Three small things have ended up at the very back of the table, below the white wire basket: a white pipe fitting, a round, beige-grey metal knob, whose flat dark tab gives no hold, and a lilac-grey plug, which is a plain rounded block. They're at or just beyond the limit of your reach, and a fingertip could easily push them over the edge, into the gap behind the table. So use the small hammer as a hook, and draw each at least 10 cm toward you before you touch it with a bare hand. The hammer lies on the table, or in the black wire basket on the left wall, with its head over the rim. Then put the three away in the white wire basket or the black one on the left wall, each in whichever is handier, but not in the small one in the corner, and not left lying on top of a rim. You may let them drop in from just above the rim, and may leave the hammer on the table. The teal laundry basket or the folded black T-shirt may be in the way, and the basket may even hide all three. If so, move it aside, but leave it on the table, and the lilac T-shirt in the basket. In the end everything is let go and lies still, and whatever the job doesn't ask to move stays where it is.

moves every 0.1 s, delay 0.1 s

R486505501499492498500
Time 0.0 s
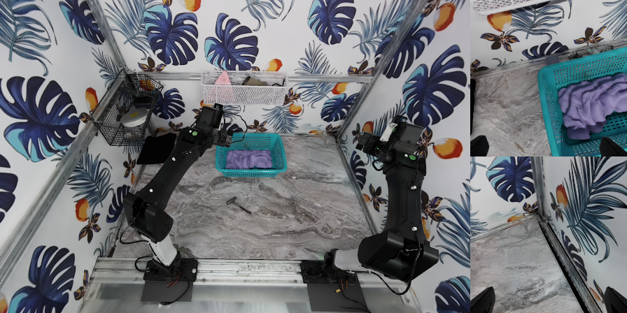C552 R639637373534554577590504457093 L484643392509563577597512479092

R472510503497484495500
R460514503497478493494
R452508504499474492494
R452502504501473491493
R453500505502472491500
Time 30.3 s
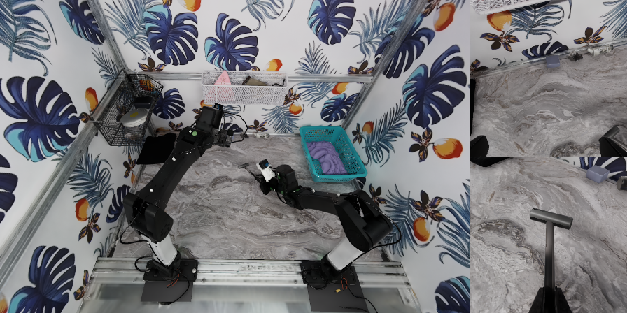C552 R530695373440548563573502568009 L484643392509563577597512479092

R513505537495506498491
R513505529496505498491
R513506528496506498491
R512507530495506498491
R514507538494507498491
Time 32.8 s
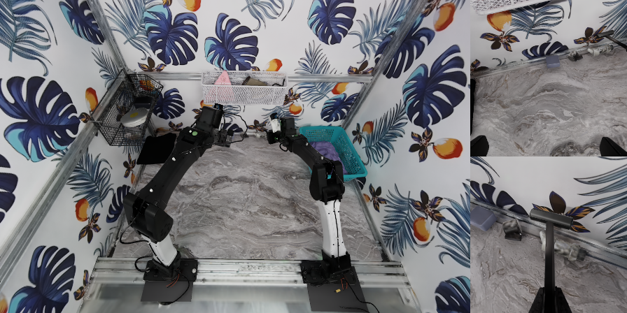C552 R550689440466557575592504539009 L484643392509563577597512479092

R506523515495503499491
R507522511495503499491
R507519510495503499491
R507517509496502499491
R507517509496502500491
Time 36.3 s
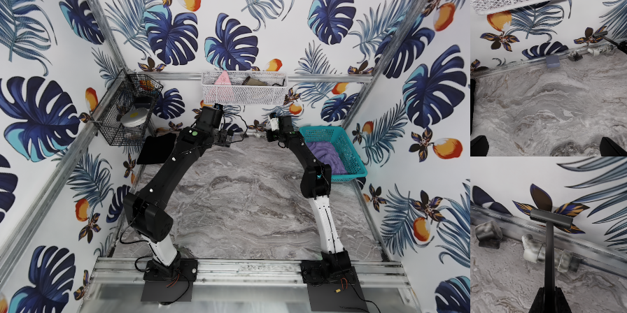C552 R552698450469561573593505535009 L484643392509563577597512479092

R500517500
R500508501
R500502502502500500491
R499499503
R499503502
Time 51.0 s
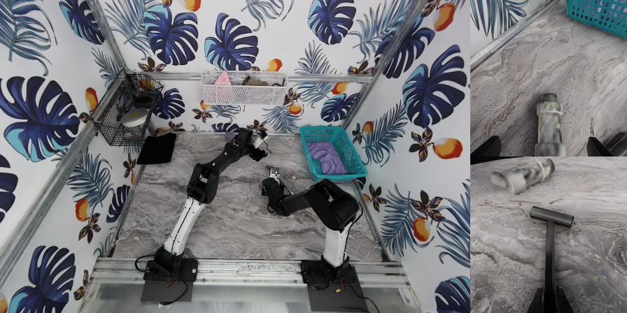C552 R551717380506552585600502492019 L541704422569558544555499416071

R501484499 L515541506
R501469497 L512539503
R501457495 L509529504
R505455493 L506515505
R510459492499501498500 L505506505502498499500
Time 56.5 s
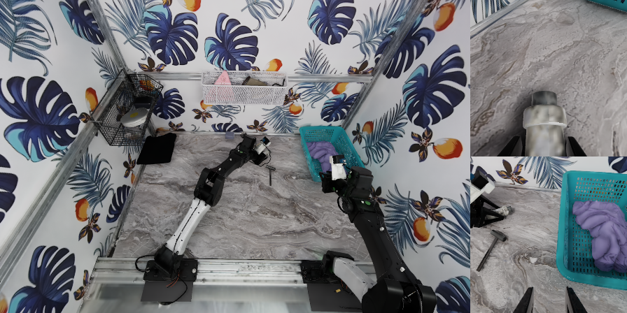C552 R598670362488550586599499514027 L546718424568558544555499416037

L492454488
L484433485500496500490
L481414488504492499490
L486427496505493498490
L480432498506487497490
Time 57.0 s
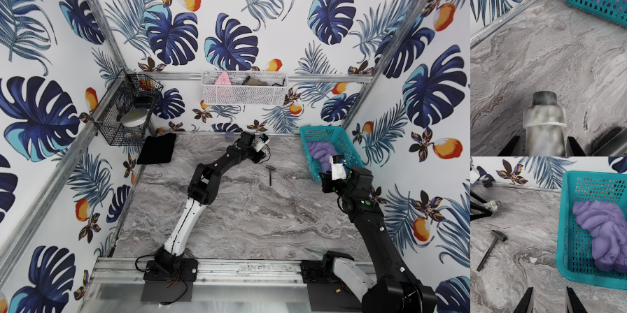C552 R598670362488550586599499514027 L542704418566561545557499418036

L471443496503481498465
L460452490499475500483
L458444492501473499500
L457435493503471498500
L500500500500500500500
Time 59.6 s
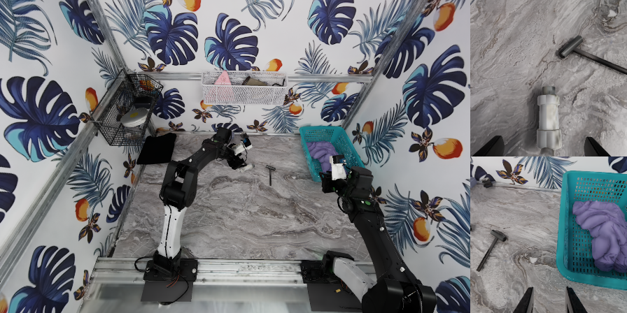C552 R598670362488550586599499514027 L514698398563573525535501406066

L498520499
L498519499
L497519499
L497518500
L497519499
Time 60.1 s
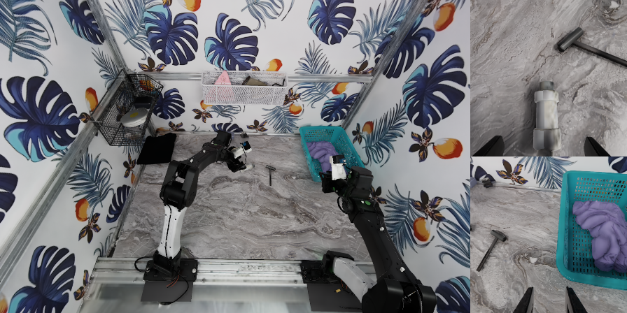C552 R598670362488550586599499514027 L514702398563573525535502406066

L497517499
L498514499497501499500
L498511499497501499500
L498510499
L498510499
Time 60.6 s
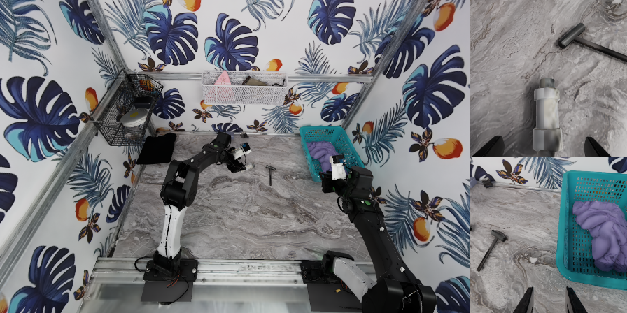C552 R598670362488550586599499514027 L513704398564573525535502406066

L498510499
L499509499
L499505499
hold
L501498499
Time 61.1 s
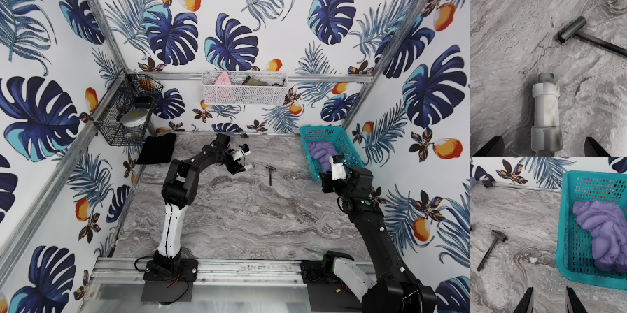C552 R598670362488550586599499514027 L513706398564573523534499406066

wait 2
L504508501501500500500
L508515502501500499500
L510521503501499498500
L510524502
L509519501
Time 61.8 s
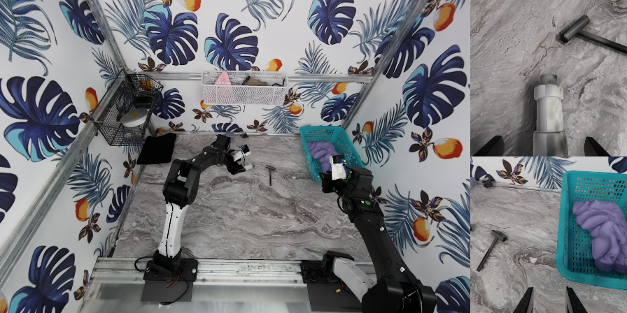C552 R598670362488550586599499514027 L514710399565572524534500406066

L509513501
L509509501
L509510500
L508513499
L508514498
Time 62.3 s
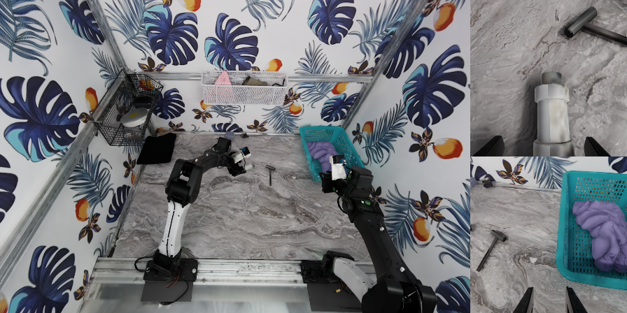C552 R598670362488550586599499514027 L515714400565571525534501406066

L507513498
L507510497
L506508497
L505506497
L505506497
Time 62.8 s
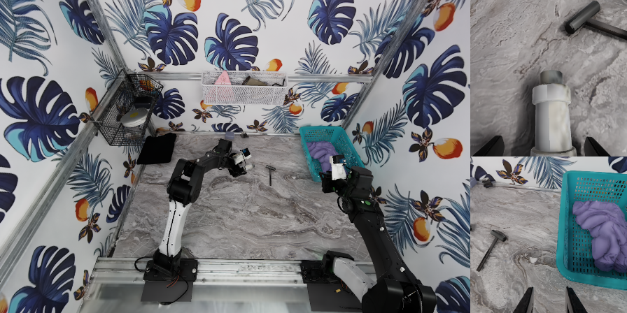C552 R598670362488550586599499514027 L516716400566571525534501406066

L504506497
L504506497
L504506497
L502504498
hold
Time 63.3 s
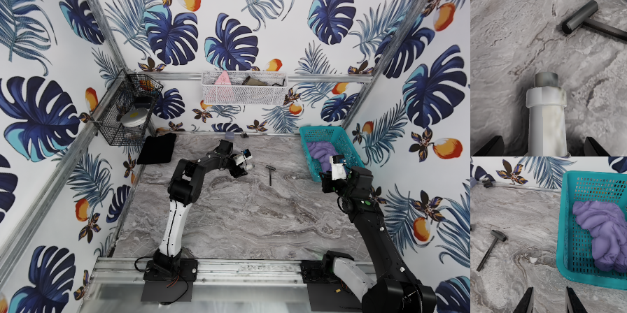C552 R598670362488550586599499514027 L517718399566571524534499406066

L498500502
L498499502
L499499502
L499499501
L499499501501500500460
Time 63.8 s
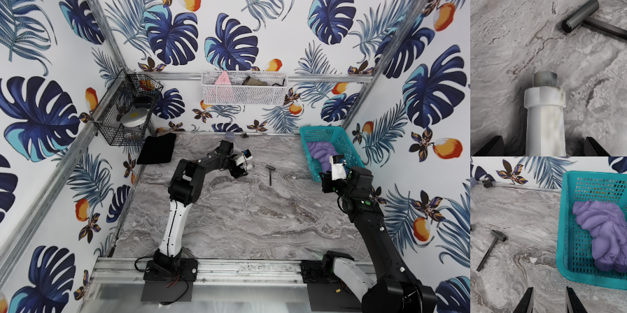C552 R598670362488550586599499514027 L517718399565572524535499406066

L499499501501500500460
L500499500501500500460
L499499500501500500467
L499499500501500500467
L499499500500500500467
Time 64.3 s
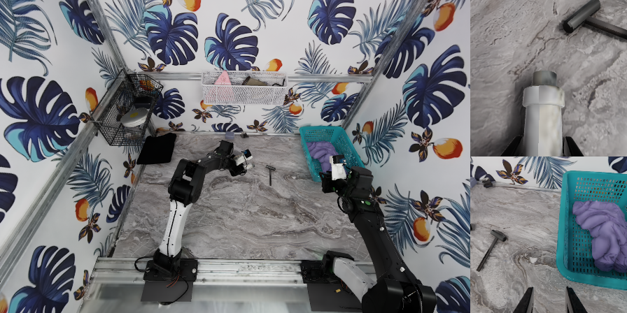C552 R598670362488550586599499514027 L517718399565571525535500406033

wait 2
L496477493
L493454487
L486435484500496500490
L483417487503493499490
L488430494505494498490
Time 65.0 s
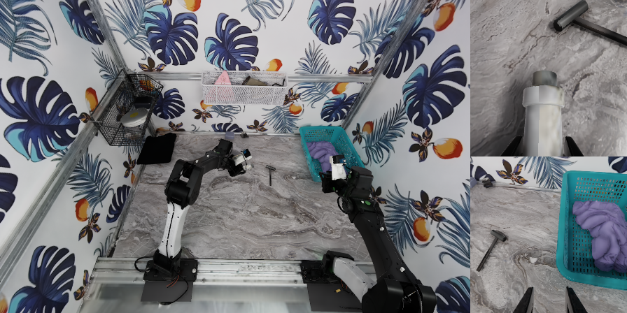C552 R598670362488550586599499514027 L515711395564573523536498407033

L482437499506487497490
L473448500504481497490
L465446500503475497490
L464431506507472496490
L465422509510471496490
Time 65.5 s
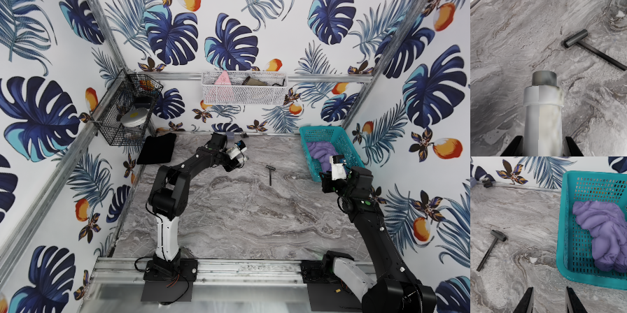C552 R598670362488550586599499514027 L507693393558572537553501415033

L464423507510471496490
L462429505508471496490
L460435503506470496490
L458436502506469497490
L459431503508469497490
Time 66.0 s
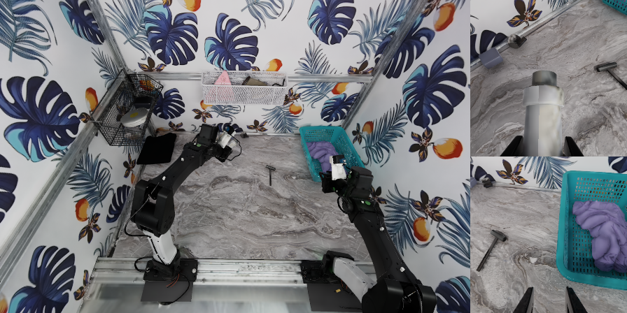C552 R598670362488550586599499514027 L494671394543568560578506437033

L459423503510469496490
L469435503510477496490
L468435501509477496490
L464436500509475497490
L459430499509472497490
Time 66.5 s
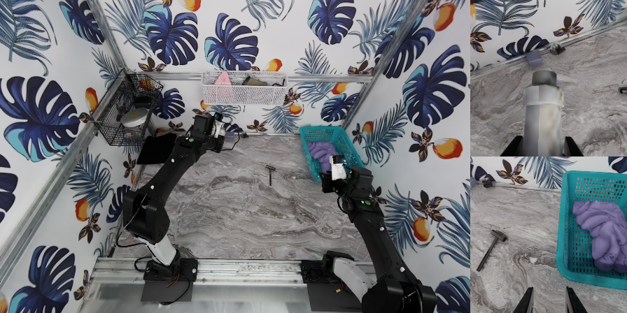C552 R598670362488550586599499514027 L484654395525564573593507463033

L453428498510470497490
L449432496510469497490
L443441496509469497490
L440449495507470498490
L441460496505474498490
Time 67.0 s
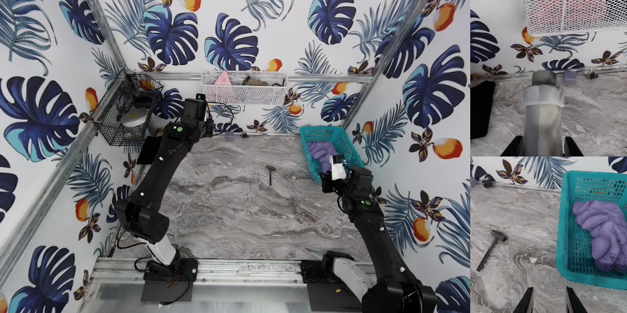C552 R598670362488550586599499514027 L469632395501556583600506495033

L444470497504478499490
L447477497503481499490
L461482497503487500490
L462480498504488500490
L460479497505488499490
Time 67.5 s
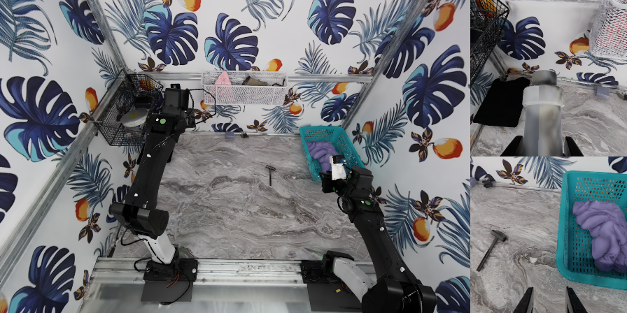C552 R598670362488550586599499514027 L451624395482555582598505519033

L453476498506486499490
L462478498506489499490
L464479498506489500490
L462480498506489500490
L454478499506487500490
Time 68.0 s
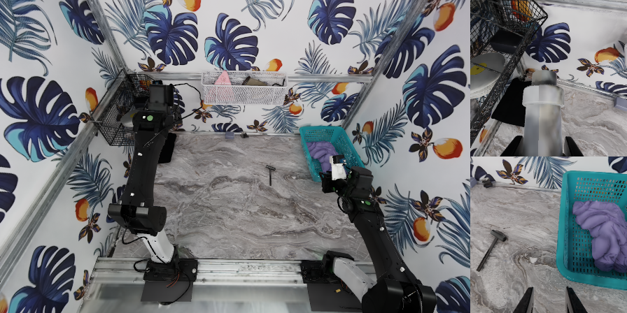C552 R598670362488550586599499514027 L436621395472554580595504531033

L462479499506489500490
L463482498506490500490
L462486496505490500490
L454487497504489499490
L465487498505491499490
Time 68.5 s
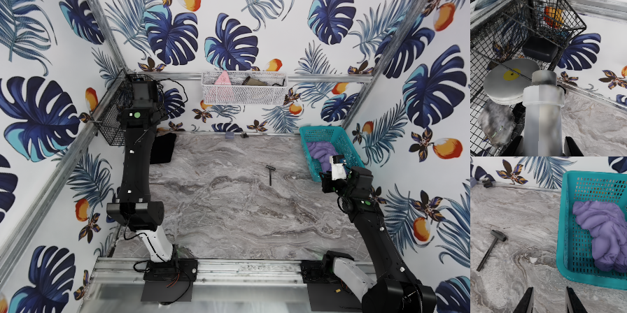C552 R598670362488550586599499514027 L421619395461552576590503544033

L468494498502493498490
L472500497499496496490
L470502498497496496490
L475500498498497497490
L482502497498498497490
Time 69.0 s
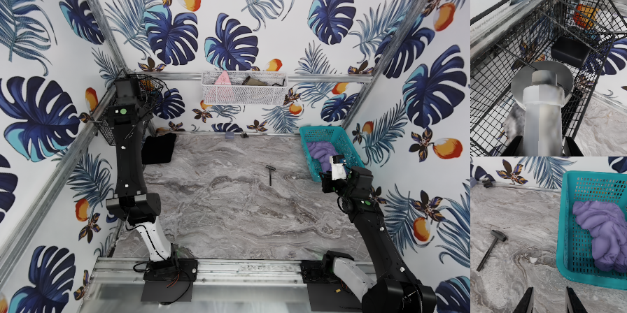C552 R598670362488550586599499514027 L406621395456556570585501553033

L487501496499499498490
L486498496500498498490
L485496497
L487495498501498499490
L490495499
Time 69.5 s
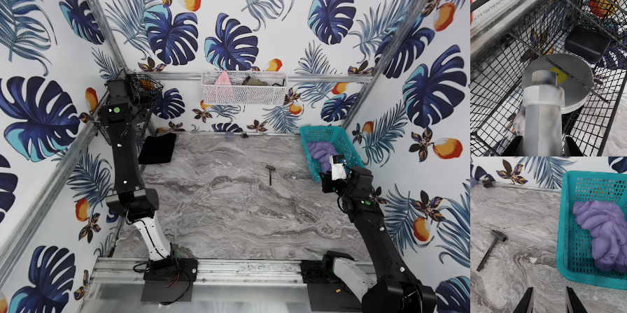C552 R598670362488550586599499514027 L401625394457562565584501555033

L490494499501499500490
L490494498
L489494498501499500490
L491494498
L494492499
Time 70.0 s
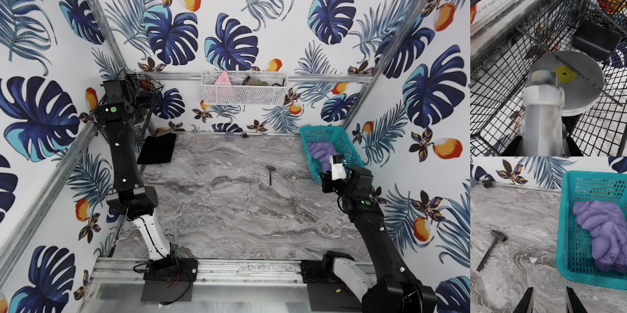C552 R598670362488550586599499514027 L397627394457564563583500556033

L497491499
L497490499503500502490
L497489499503500502490
L497489499503500502490
L497489499503500502490
L498491500
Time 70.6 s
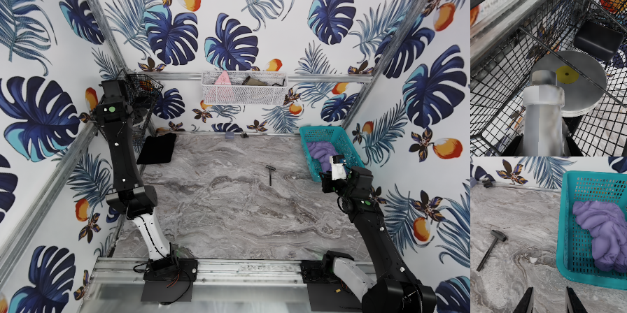C552 R598670362488550586599499514027 L397627394457564564583500556033

L499495500
L499497501
hold
hold
hold
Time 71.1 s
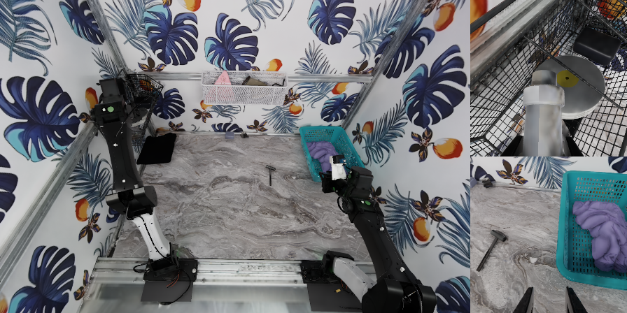C552 R598670362488550586599499514027 L396625393457563565583500556033

L499502501
hold
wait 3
L500502501
hold
hold
